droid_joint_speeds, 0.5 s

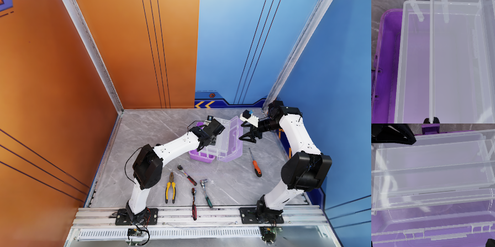R joints -9 97 94 -77 -45 -73, 347 -238 234, 23 68 -69, 93 -35 -4, 93. L joints -52 115 101 -41 -22 -30, 367 -60 164, 63 -18 -76, -26 -97 1, 2. Camera -142 63 873, 65 0 -76, -1 -100 -1

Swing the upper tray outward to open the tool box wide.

[-0.01, 0.05, 0.11, -0.07, 0.06, 0.01, 0.00, -0.14, 0.23, 0.27, -0.07, -0.07, -0.12, 1.00]
